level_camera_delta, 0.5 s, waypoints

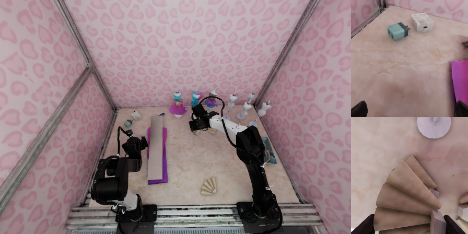R 123 813 597, -14 88 46, 96 0 28, 70. L -277 804 485, -28 47 84, 93 -8 35, 93. Camera 878, -2 77 64, 100 2 0

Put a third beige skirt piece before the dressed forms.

R503526518502504500498 L500500500500500500500
